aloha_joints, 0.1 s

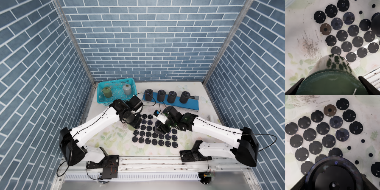R joints 48 63 42 -36 -3 -4, 183 -88 127, 31 43 -85, 80 -60 -1, 69. L joints -50 79 74 -70 -4 -14, 191 100 192, 22 -14 -97, -58 -81 -2, 78. Camera -154 53 883, 63 -3 -78, -6 -100 -1
[-0.870, 1.374, 1.295, -1.227, -0.071, -0.237, 0.86, 0.833, 1.108, 0.738, -0.624, -0.047, -0.078, 0.77]

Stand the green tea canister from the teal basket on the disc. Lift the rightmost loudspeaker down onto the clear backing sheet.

[-0.879, 1.328, 1.306, -1.237, -0.077, -0.255, 0.74, 0.846, 1.096, 0.693, -0.520, -0.024, -0.048, 0.65]
